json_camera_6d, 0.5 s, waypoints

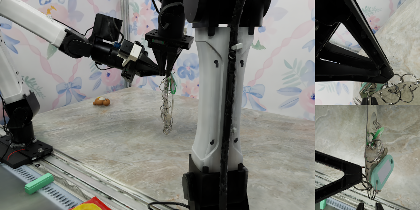R 20 -86 632, -11 86 50, 94 25 -23, 11. L 8 -90 677, 92 32 -20, -35 93 -13, 2. Camera 361, -1 -95 -31
{"right": {"position": [0.020, -0.086, 0.632], "rotation": [0.323, -0.441, 0.837, 0.940, 0.253, -0.229], "gripper": 0.011}, "left": {"position": [0.008, -0.090, 0.677], "rotation": [-0.144, -0.191, -0.971, -0.352, 0.927, -0.131], "gripper": 0.002}}

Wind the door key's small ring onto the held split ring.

{"right": {"position": [0.023, -0.088, 0.637], "rotation": [0.327, -0.469, 0.820, 0.941, 0.244, -0.236], "gripper": 0.011}, "left": {"position": [0.006, -0.083, 0.672], "rotation": [-0.162, -0.205, -0.965, -0.380, 0.916, -0.131], "gripper": 0.000}}
